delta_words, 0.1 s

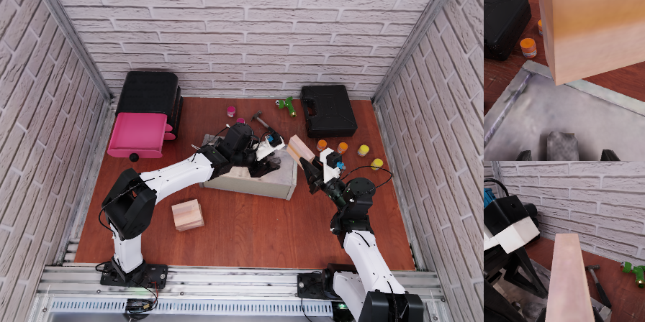R 198 725 404, -57 3 82, 82 2 57, 21. L 109 800 441, 80 55 23, 28 -1 -96, 46. Camera 961, 1 88 48, 100 -1 0

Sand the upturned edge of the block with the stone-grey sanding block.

R tipaway 0 close 15 L right 2 down 3 away 4 tipaway 0 close 1
